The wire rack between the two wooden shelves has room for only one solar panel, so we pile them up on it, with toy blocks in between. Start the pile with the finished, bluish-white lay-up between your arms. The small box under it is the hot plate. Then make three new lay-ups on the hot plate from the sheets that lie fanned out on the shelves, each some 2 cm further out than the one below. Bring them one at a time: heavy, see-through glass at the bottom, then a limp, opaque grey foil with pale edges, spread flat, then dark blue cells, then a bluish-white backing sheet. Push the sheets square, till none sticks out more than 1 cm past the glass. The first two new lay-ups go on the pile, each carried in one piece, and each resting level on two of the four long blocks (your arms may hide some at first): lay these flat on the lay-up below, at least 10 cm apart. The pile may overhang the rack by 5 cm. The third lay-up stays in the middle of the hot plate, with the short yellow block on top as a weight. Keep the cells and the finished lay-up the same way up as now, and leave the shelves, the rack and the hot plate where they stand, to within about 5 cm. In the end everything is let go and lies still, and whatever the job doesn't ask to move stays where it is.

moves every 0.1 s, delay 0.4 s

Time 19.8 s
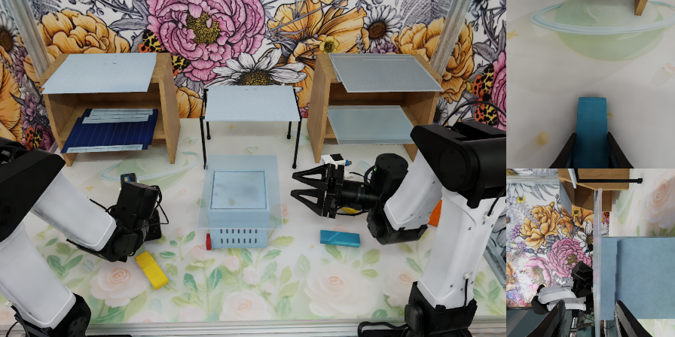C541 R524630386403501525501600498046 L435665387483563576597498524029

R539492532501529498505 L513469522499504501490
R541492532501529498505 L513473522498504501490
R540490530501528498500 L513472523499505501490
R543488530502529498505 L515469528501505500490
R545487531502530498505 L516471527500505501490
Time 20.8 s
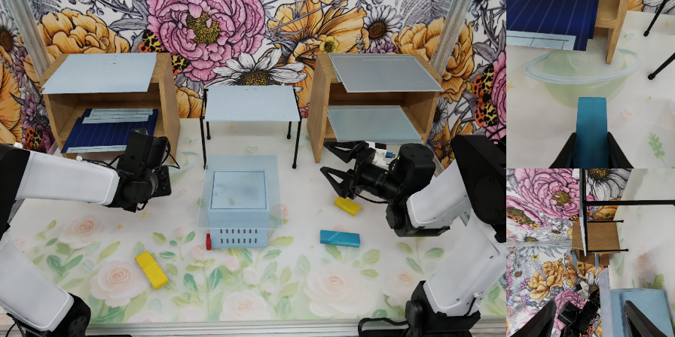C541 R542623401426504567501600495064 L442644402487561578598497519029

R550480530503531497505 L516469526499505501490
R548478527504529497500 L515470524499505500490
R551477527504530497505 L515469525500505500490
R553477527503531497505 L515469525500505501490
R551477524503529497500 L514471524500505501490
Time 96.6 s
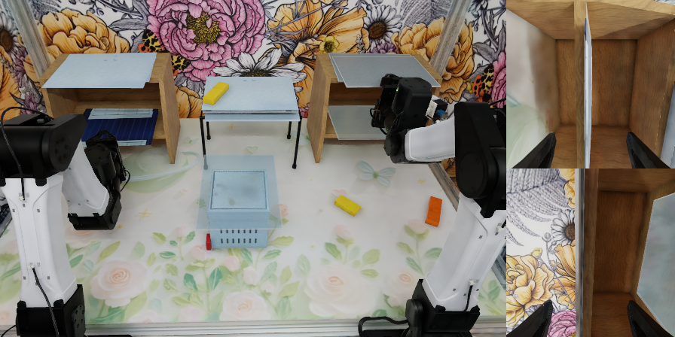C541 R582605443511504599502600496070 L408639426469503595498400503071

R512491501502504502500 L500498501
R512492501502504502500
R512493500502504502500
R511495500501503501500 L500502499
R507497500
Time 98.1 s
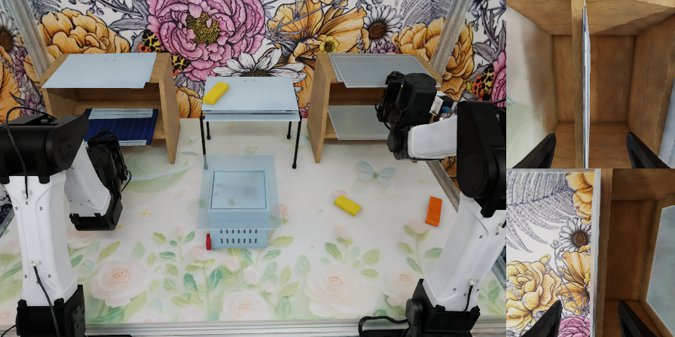C541 R586601444515501599500600499042 L409638427471500596498400500071

hold
hold
hold
hold
R500488491
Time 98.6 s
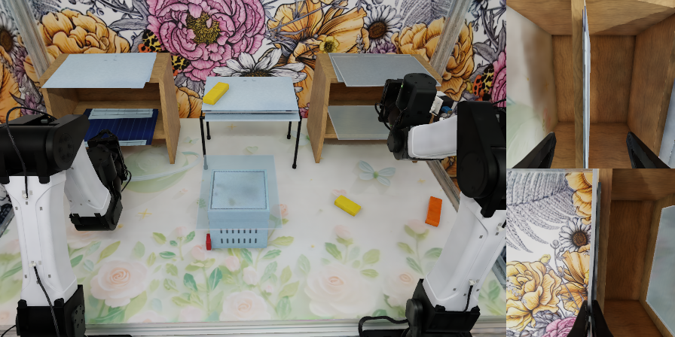C541 R586601444515501599500600499002 L409638427471500596498400500071

R500476481
R500459468
R500448458
R496452453499495500499
R492464454496489500499
R483485461494482500499
R473500468493476499499
R461512474493472499499
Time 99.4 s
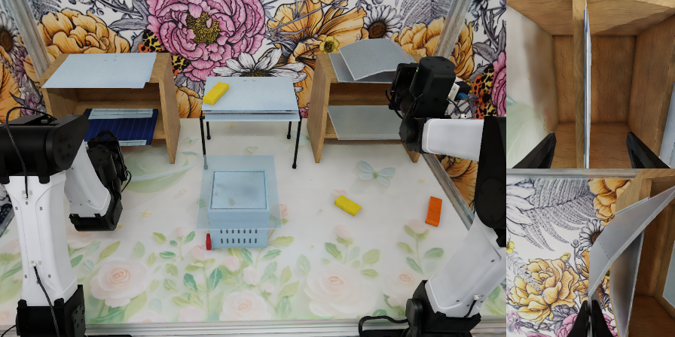C541 R586588437515497599500600503002 L409638427471501596498400500071

R454519476492470499499
R463519483493477500499
R463516482495478499499
R461515480497478499499
R464514482497480499499
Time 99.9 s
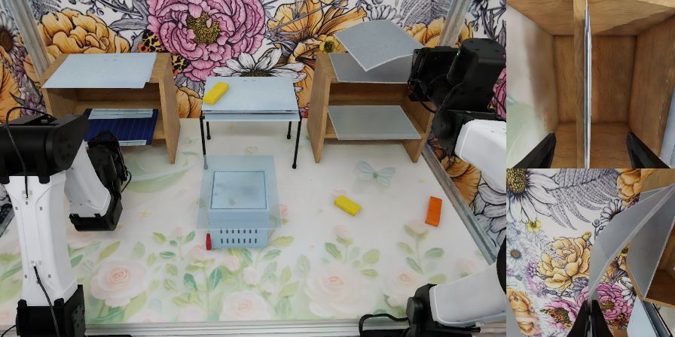C541 R581572419494495600501600505002 L409639427471501596498400500071

R462513479498479499499
R459512476498477499499
R464512479498480499499
R461512477499478499499
R459513475499476499499
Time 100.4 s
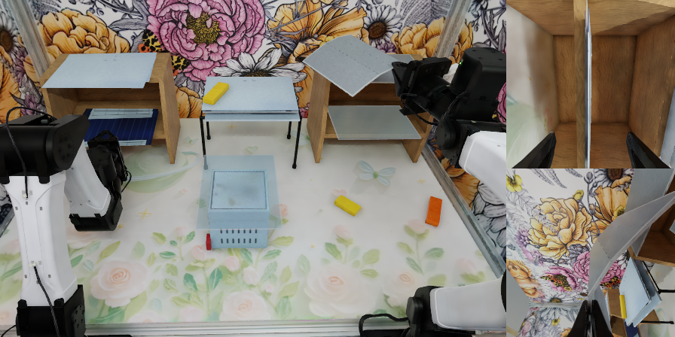C541 R570575412469499595500600501002 L409639427471501596498400500071

R466513479499480499499
R464512476500479499499
R462512472501477500499
R468511477501481500499
R467511475502479500499
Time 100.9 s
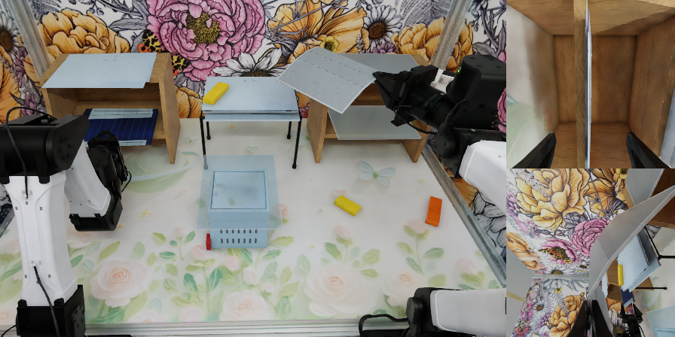C541 R559577405447500585500600500002 L409639427471501596498400500071

R465511473503477500499
R470510477502481500499
R468514476502479500499
R466515475503478500499
R470516478502481500499
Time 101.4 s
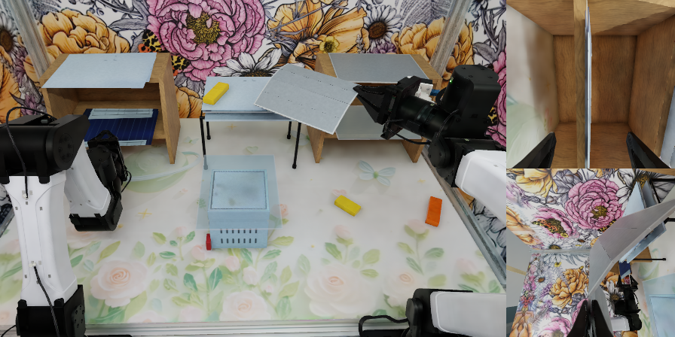C541 R548581397429500571500600499002 L409639427471501596498400500071

R469523481501481500499
R468527483501481501499
R468529484501481501499
R469533486501482500499
R471531489503484500499
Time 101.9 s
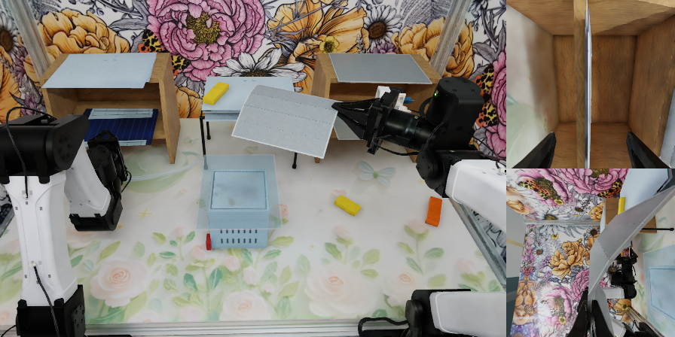C541 R538585390414499552499600500002 L409639427471501596498400500071

R470533490504484500499
R478525491504488500499
R481527493504490500499
R482529494505491500499
R479539495504490500499
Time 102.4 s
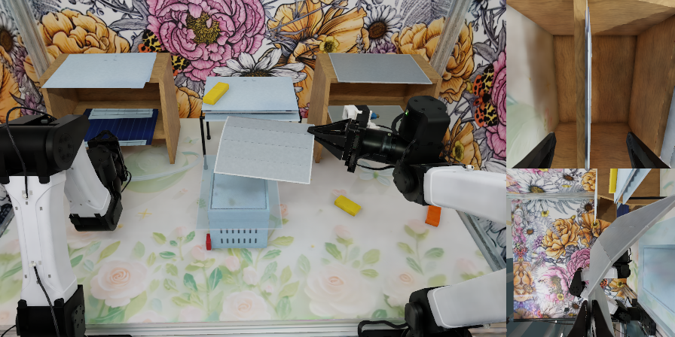C541 R527598386405500532499600497002 L409639427471501596498400500071

R484532494503492500499
R489530493505495500499
R494527493507496501499
R494532493506497500499
R494533493504497500499
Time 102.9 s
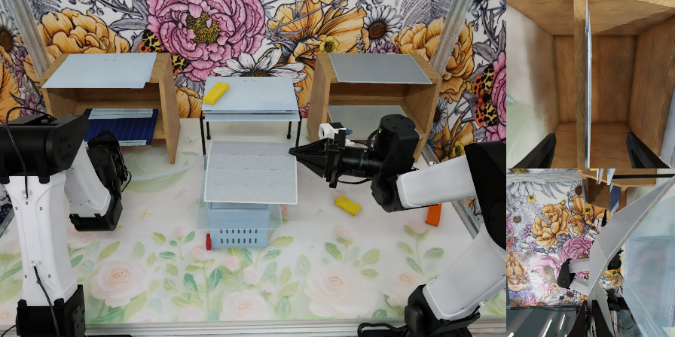C541 R519611387402501521500600495002 L409639427471501596498400500071

R495524492505497500499
R496518492506498501499
R496515492505498500499
R496514492504498500499
R496513492503498500499
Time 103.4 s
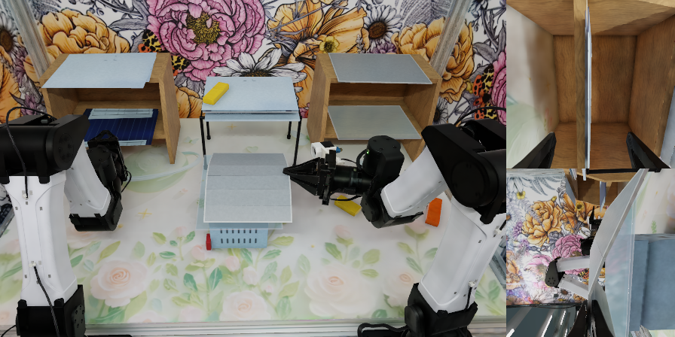C541 R518623387402501518500600495002 L409639427471501596498400500071

R496514492
R497515491
R497514491
R497512491
R497510492
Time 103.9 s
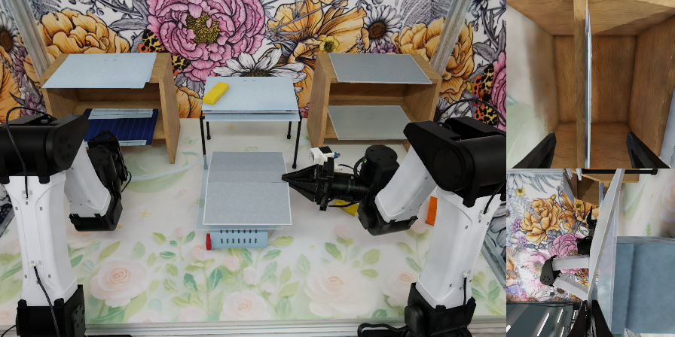C541 R518628387402500518499600499002 L409639427471501596498400500071

R497508491
R497507491
R497507492
R497508492
R497507493
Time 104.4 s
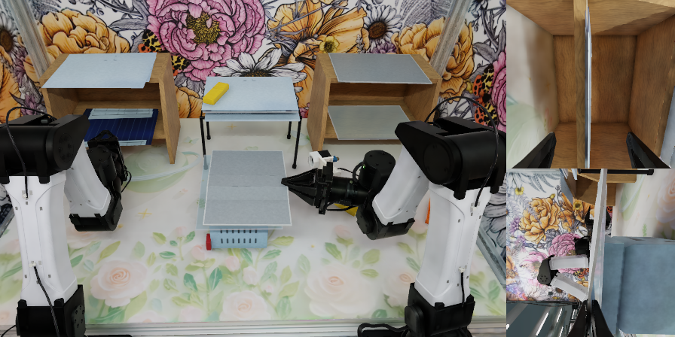C541 R518630387402499518499600500002 L409639427471501596498400500071

R498505495
R498503497
R499502499
hold
hold
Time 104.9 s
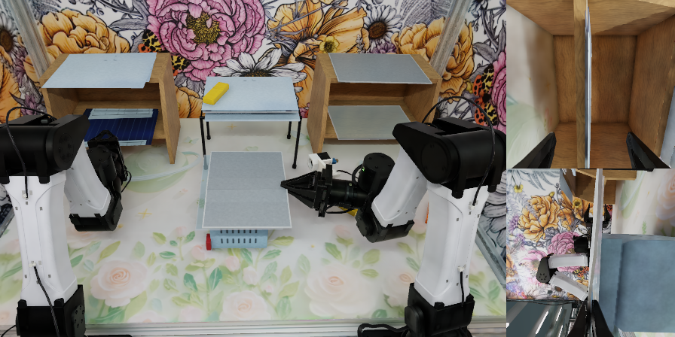C541 R517631385401499517499600501002 L409639427471501596498400500071

hold
hold
R500500500500500500519
R500500500500500500519
R515501501500499500514
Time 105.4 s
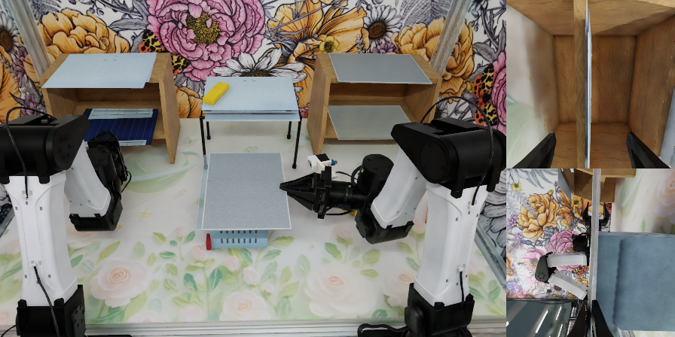C541 R517632385401499516500600501002 L409639427471501596498400500071

R526501502
R527501502
R518499509500505500500
R505497513501508500500
R501497511501507500500
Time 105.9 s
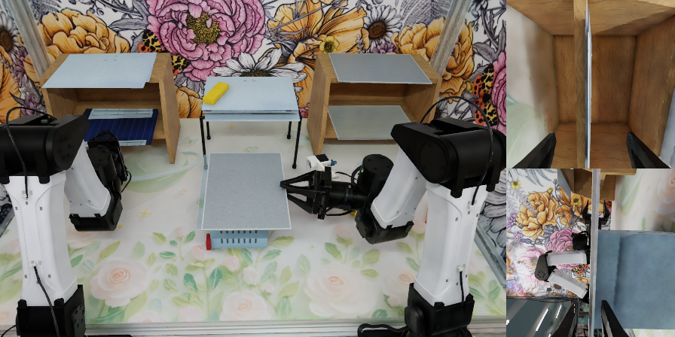C541 R517632384401500515500600501020 L409639427471501596498400500071

R501497510500506500481
R501497507500505500481
R495496506500505501494
R491495505501504501500
R489495505501504501500
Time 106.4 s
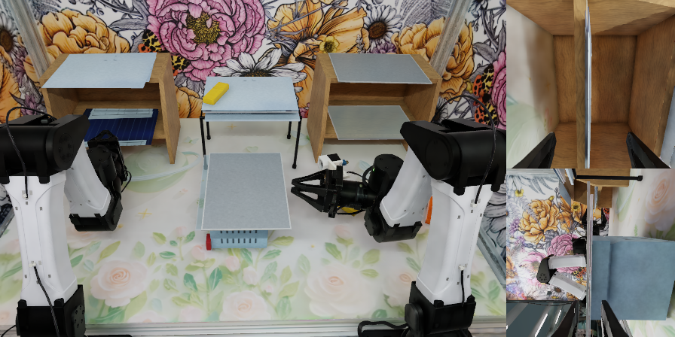C541 R523633387402500519500600500013 L409639427471501596498400500071

R494495506501504501500
R496495507501505501500
R495495507501505501500
R493495506501505501500
R493495506501505501500
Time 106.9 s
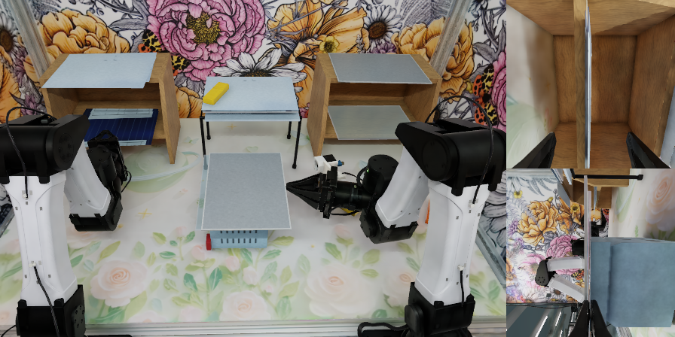C541 R520633387402500520500600499000 L409639427471501596498400500071

R494494506501505501500
R497495507501504501500
R500495506501504501500
R501494506501504501500
R501495506501503501500
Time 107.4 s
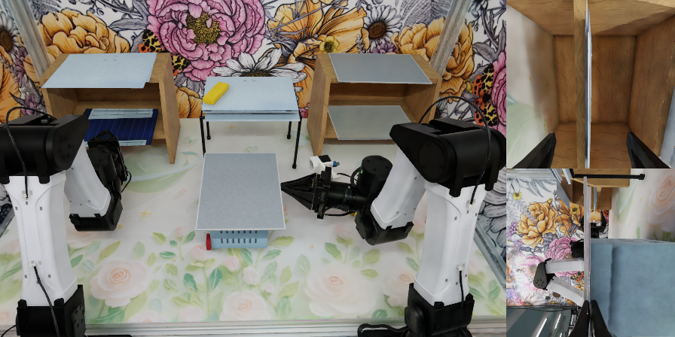C541 R517633387402500521500600499000 L409639427471501596498400500071

R501494506501503501500
R501495505501503501500
R501495505
R501495503
R500495502
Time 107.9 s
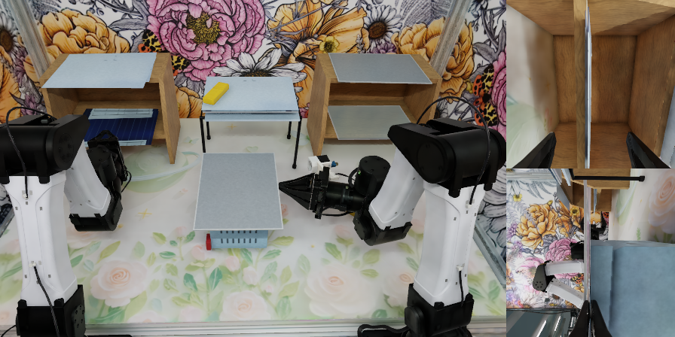C541 R516633387403500523500600499000 L409639427471501596498400500071

R500495501
R500495501
R500496500
R500496500
R500497500
